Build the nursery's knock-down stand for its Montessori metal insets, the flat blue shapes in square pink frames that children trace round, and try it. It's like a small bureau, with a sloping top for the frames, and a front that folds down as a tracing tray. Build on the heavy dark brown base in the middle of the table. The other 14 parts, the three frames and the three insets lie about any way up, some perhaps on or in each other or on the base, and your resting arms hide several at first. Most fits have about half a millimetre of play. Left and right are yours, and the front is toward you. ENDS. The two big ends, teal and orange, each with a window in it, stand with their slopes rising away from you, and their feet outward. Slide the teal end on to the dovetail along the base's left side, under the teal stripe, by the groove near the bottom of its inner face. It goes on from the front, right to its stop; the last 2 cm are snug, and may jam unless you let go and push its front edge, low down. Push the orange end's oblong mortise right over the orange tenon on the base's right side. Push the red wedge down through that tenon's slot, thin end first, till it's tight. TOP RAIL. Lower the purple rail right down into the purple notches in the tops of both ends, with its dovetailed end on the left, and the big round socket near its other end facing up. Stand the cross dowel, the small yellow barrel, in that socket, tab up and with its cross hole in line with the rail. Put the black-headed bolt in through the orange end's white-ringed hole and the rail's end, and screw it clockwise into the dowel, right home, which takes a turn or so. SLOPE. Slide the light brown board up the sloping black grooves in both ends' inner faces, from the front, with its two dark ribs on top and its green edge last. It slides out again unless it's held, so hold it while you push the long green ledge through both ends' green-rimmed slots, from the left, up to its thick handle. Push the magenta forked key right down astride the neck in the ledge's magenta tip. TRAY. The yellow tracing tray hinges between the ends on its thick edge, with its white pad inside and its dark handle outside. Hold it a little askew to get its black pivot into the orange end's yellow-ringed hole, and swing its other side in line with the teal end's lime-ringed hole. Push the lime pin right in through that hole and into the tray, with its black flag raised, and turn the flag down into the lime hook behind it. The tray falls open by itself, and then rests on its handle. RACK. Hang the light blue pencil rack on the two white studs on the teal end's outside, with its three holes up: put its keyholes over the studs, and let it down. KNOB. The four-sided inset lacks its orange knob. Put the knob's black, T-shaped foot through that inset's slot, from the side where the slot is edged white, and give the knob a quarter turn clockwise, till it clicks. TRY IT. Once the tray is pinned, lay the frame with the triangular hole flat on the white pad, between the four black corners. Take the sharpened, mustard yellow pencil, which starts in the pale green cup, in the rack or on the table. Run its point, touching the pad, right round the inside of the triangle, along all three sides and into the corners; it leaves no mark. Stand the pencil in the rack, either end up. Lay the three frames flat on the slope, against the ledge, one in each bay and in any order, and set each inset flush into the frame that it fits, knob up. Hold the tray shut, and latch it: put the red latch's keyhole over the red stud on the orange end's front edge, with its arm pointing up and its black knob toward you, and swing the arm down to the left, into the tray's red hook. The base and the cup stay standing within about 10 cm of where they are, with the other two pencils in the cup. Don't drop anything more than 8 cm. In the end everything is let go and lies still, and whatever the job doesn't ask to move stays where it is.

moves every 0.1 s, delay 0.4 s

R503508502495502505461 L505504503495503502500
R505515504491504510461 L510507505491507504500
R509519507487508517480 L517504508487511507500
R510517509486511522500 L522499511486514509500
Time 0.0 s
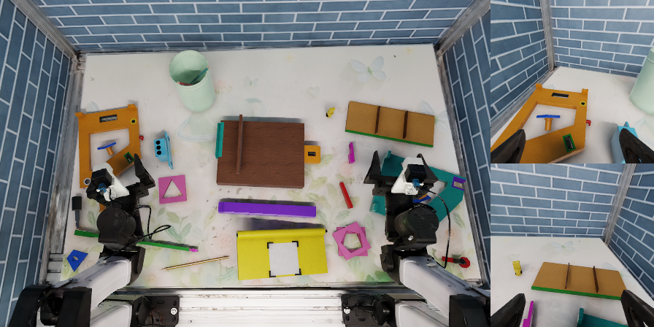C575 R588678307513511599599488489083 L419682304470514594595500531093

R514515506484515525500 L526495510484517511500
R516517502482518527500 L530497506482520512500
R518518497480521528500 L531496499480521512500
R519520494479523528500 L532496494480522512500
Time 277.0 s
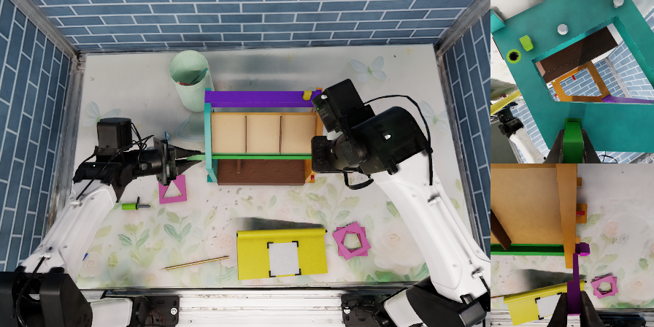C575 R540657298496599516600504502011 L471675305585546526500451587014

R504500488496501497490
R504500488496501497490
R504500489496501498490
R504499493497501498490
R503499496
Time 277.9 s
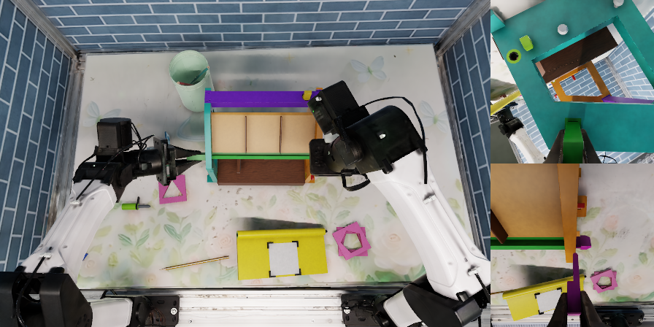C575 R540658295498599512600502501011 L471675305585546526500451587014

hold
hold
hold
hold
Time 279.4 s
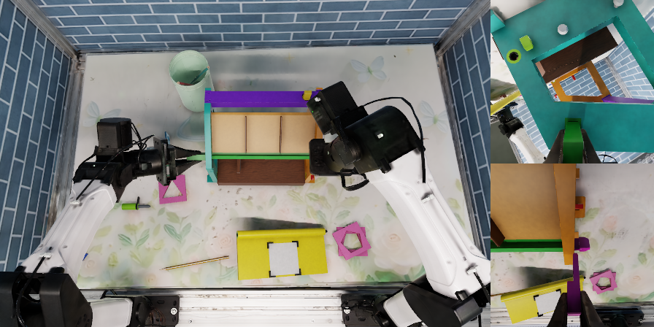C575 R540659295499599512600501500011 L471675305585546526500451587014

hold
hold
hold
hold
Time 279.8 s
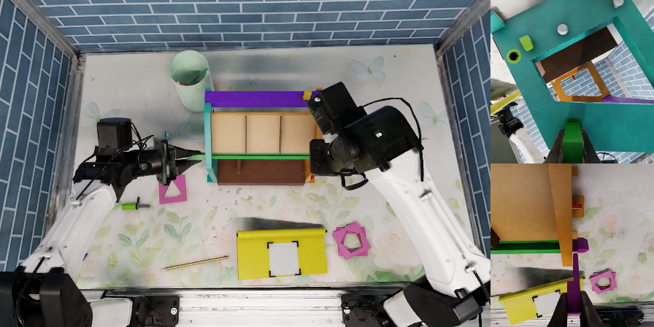C575 R541660296499599512600501500011 L471675305585546526500451587014

R500501500
R499502501
R499504503
R498505504
R498506504
R499507505
R499508505
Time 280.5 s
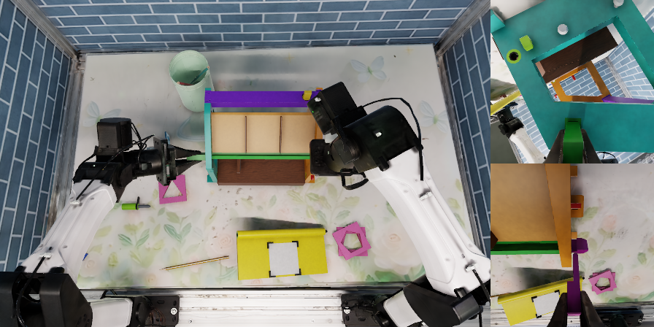C575 R541661296499599512600501500011 L471675305585546526500451587014

R499509506
R499509506
R498509506
R498510508
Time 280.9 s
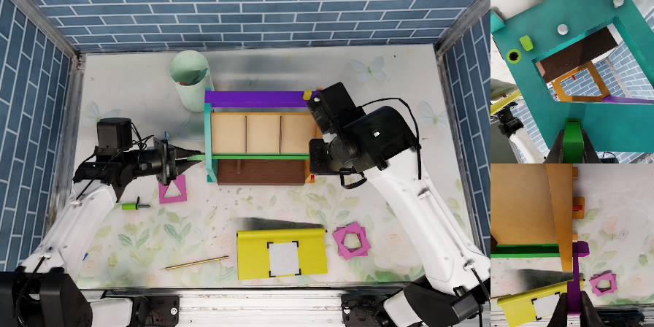C575 R541662297499599512600501500011 L471675305585546526500451587014

R498512509
R498512509
R498513510
R498512509
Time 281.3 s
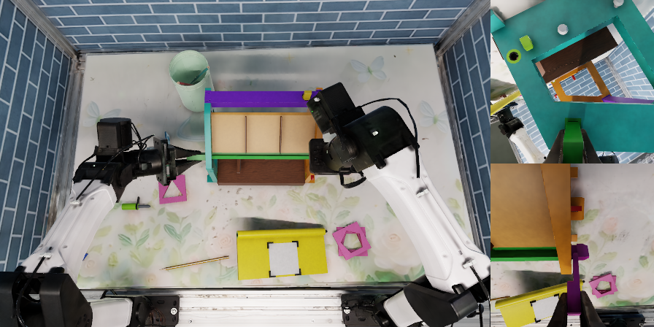C575 R541663297499599512600501500011 L471675305585546526500451587014

R498511509
R498510508
R498510509
R498510508
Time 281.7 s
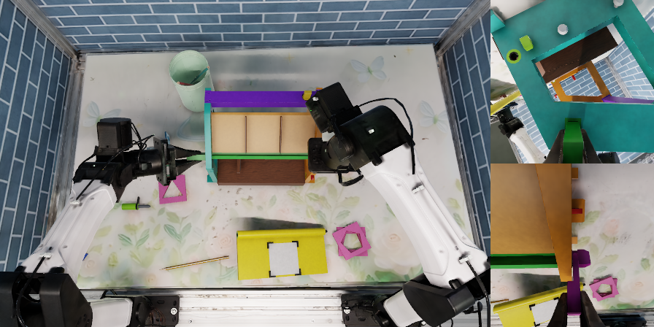C575 R541666298499599512600501500011 L471675305585546526500451587014

R498510508
R498510508
R500500500
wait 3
R499500502499500500490
R498501503497501500490
R498502504
R498504505
R498505505
R498504505
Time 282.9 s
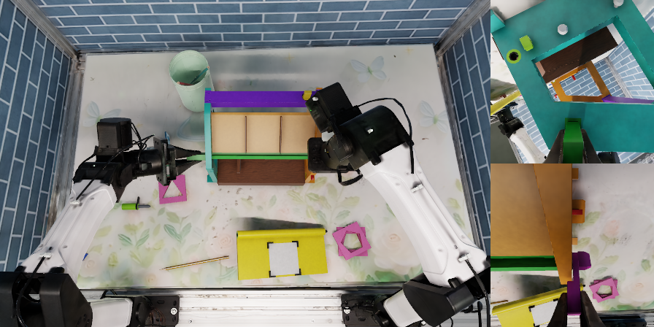C575 R541666299499599511600501501011 L471675305585546526500451587014

R498505505
R498507506
R498507506
R498508507
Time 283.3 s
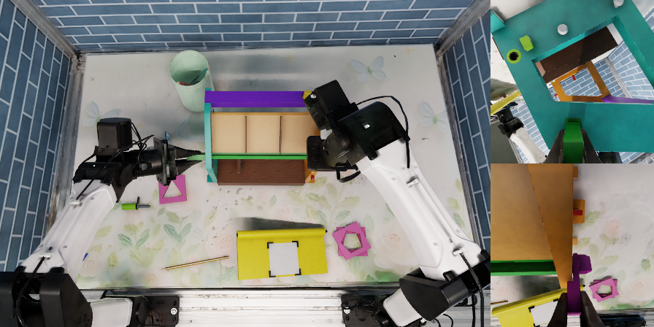C575 R541667299500600510600500500011 L471675305585546526500451587014

R498508507
R498508507
R498508507
R498508507
R498508507
R498508507
R498508507
R498508507
R499506505500500501515 L501500500500500500516
R499503503500500500515 L501500499500500500516
R500501501500500500513 L501500500501500501511
R500499498
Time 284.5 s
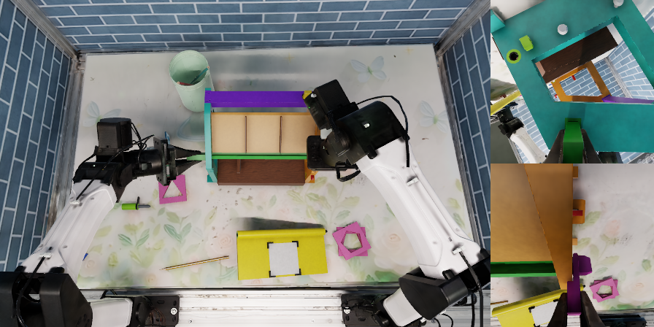C575 R541667300500600510600500500012 L471675305585546526500451587017

R499499498
R499499498
R499499498
R500499498
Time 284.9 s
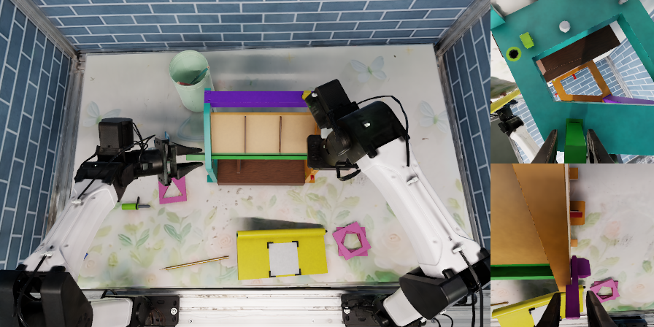C575 R541667300499600510600501500025 L471675305586545525500452588030

R499499498
R500499498
R500499498
hold
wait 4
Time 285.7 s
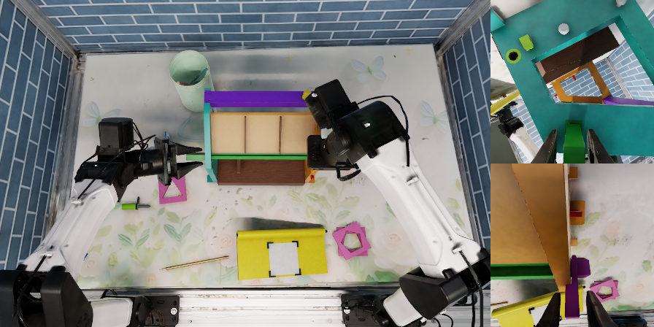C575 R541667300500600509600500500025 L471676306585546526500452587030

hold
hold
hold
hold
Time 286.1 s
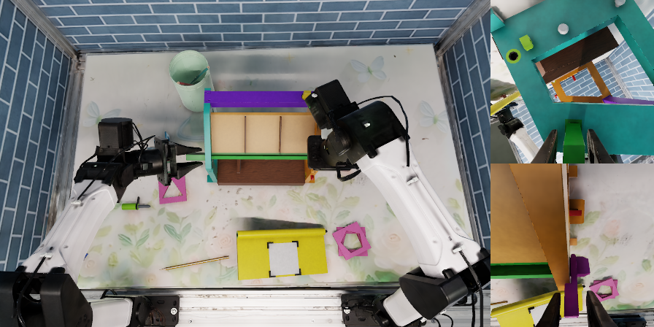C575 R541667300500600509600500500025 L471675305585546526500451587030

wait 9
R500489499501501499500 L491492497501501499516
R500478498502501498500 L482484494502502498516
R498471504513501498500 L480474487507506499509
R496473508521501498500 L481465483511508500500
R497483510526501499500 L504465470519517501500
R498485517529502501500 L525470458523523503500
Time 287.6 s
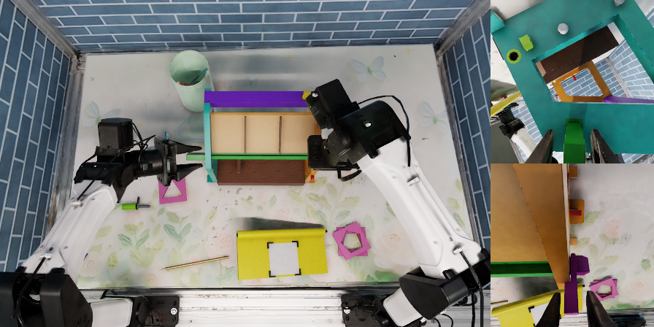C575 R541662300499599513600501500025 L469675304585546526501450586045

R500490520526503502500 L534473454527526503500
R498493522523503502500 L537475453530528503500
R497496519518503502500 L531479456531528502500
R497497514514503502500 L528482459533529501500
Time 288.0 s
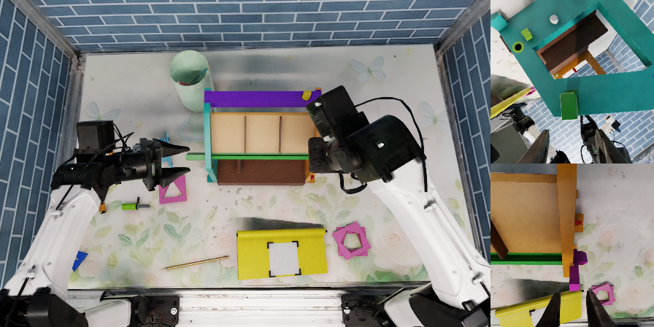C575 R541657299500594533600499503025 L469664297587545523515433573046

R497496512512503502500 L526487462533530499500
R497496509510503502500 L524490464533532497500
R498497507508502501500 L522495471534532495500
R498498506507502501500 L521497477534533494500
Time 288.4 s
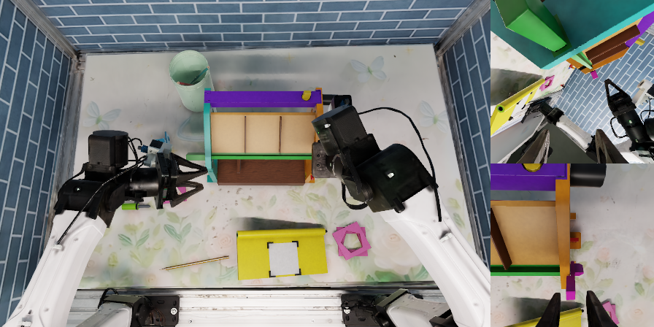C575 R541656302499589546600500502025 L479657285590542514533416544046

R499499505505502501500 L525506486535533494500
R499500505504502501500 L530514493536533494500
R498500505503502501500 L537528497534531497500
R499501505503502501500 L542538501532529499500
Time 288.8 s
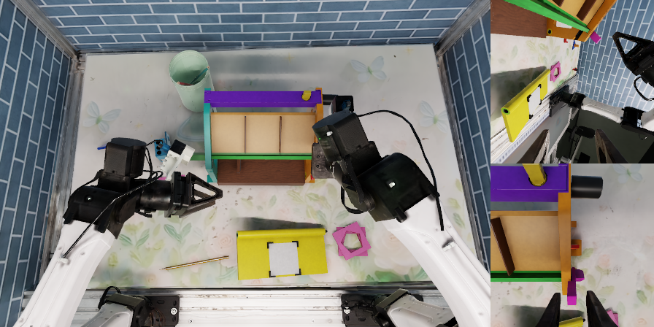C575 R541655303499586552600500502025 L487656275592539496539408496046

R499501504503502501500 L545547504529525501500
R499501504502502501500 L546554507527521503500
R499499503 L544555505525517504500
R499499502 L542554503522514504500
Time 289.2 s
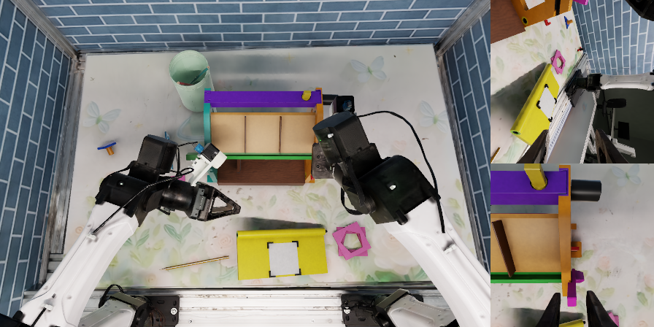C575 R541655303499585553600500501025 L499666271588542477530414459046

L535546501518511503500
L528542499513508503500
L519532500509505502500
L514525499505502501500
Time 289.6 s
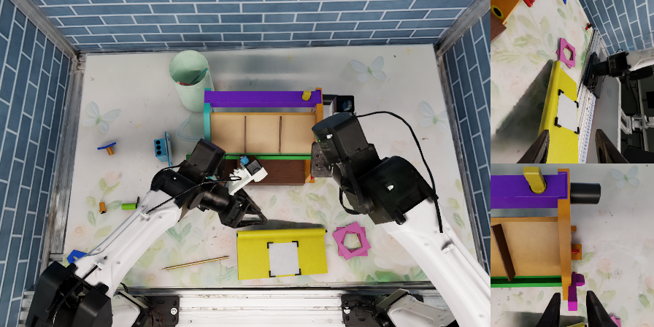C575 R541655304499584554600501500025 L512683269580551469523426437046

L510519500
L508516499
L507515500
L505514499498499502500
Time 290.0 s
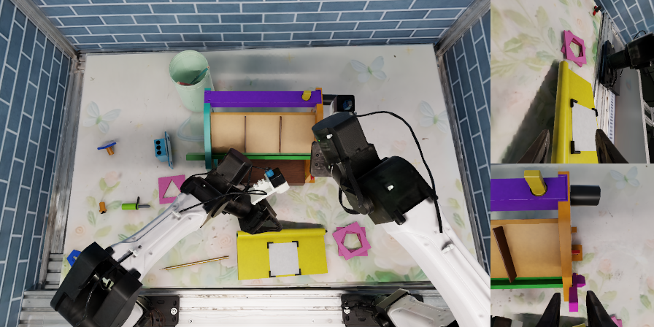C575 R541655304499584555600501500025 L518691267578555468519432429046

L504513500498499503500
L502512500498499503500
L501511500497499503500
L501511501497499502500
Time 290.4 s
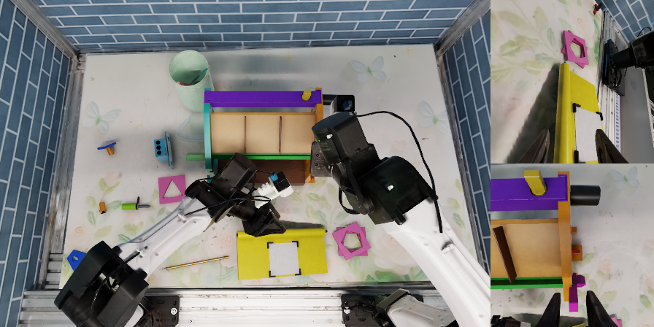C575 R541655304499584555600501500025 L520692266578555469518433428046

L501510501497500502500
L501510501497500502500
L501508501
L501502501
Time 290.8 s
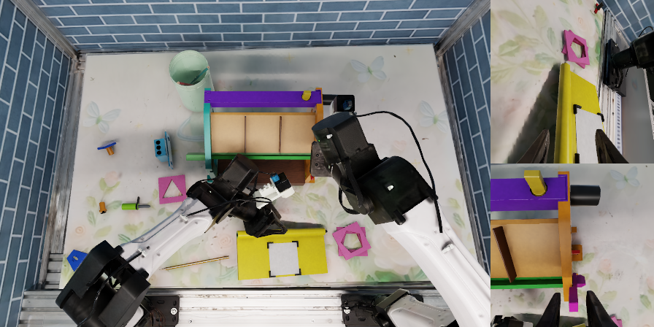C575 R541655304499584555600501500025 L520693266578555469519433428046

L502498502
L502497502
L502497501
hold
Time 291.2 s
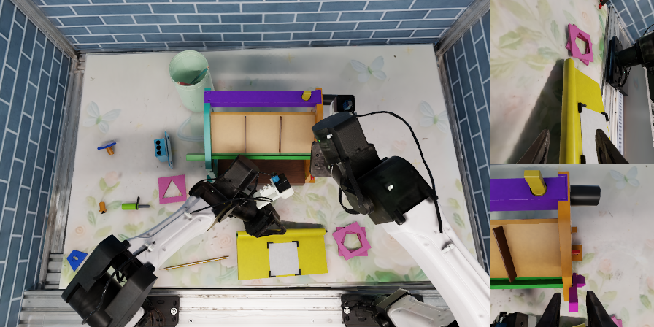C575 R541655304499584555600501500025 L520696266576556468520432430046

hold
hold
L501507496499500501500
L502514493498499503500
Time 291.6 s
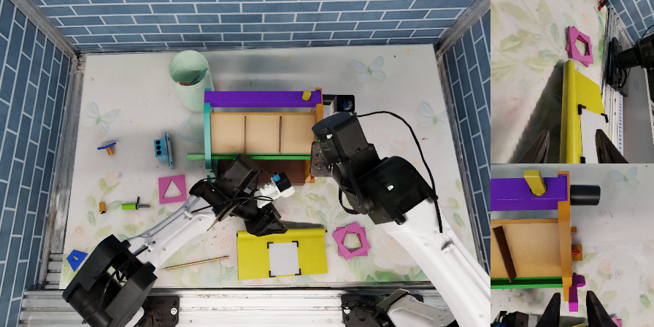C575 R541655304499584555600501500025 L521695266577556468520432429046

L502514493
L500511495
L498508498
L497507500
L497507499
L497507499
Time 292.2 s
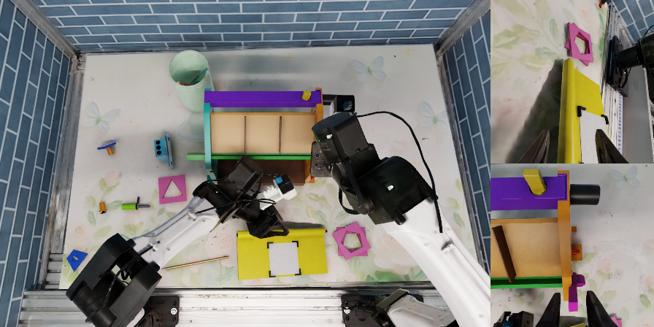C575 R541655304499584554600501500025 L522697265576556467521431431046

L497506499
L498503500
hold
hold
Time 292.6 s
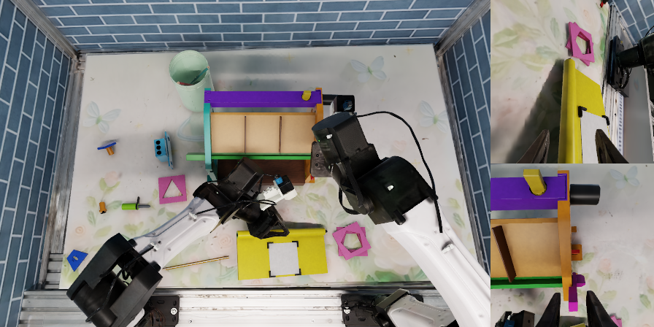C575 R541655304499584554600501500025 L521698265576557468522431431046

hold
L501502500501500499500
L503504500
L505505499
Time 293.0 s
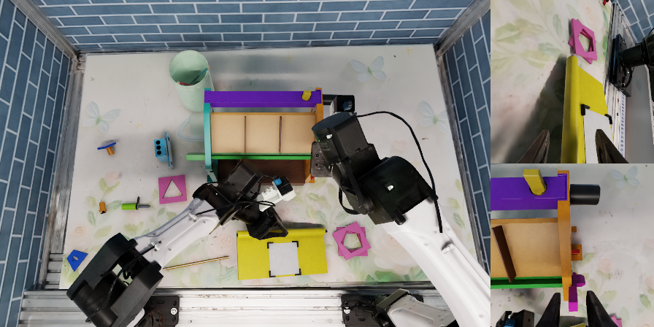C575 R541655304499584554600501500025 L521699265576557468522432430046

L507505498
L507504496
L507504496
L507505497
L507505497
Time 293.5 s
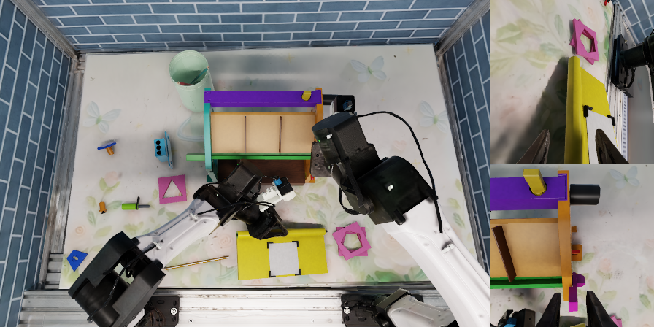C575 R541655304499584554600501500025 L522700264576557468522432430046

L506505497
L506505496
L506504497
L505503497
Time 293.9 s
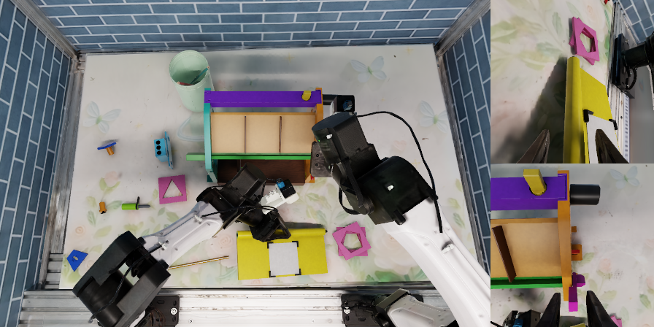C575 R541655304499584554600501500025 L524702263576557468522432430046

L504502498
L502501497
L502501498
L501501498
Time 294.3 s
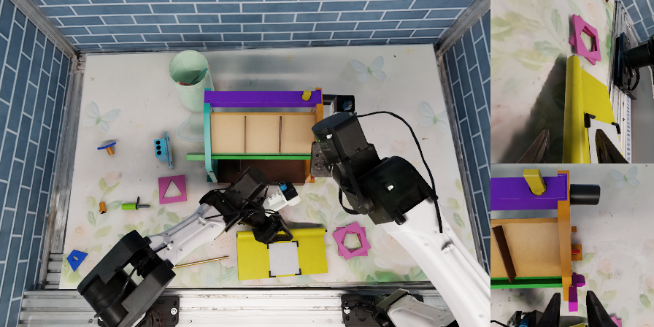C575 R541655304499584554600501500025 L525703262576557469522432430046

L501500498
L501500498
hold
hold
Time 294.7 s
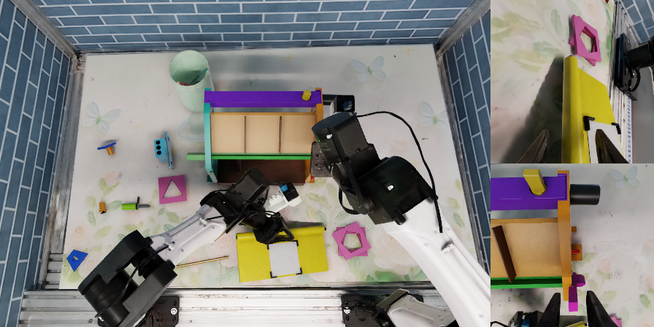C575 R541655304499584554600501500025 L526703262576557469522432430046

hold
hold
hold
L500500500499500501460
L500500500499500501460
